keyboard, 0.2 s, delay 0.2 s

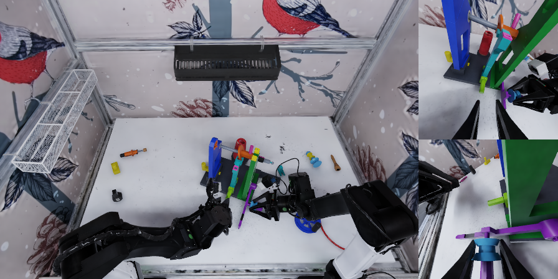R 160 827 385, -90 42 13, 32 41 86, 40. L 45 761 373, 36 43 83, 93 -27 -26, 26. Camera 876, 0 76 65, 100 0 0

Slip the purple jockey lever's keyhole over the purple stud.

R> z20 L> x1
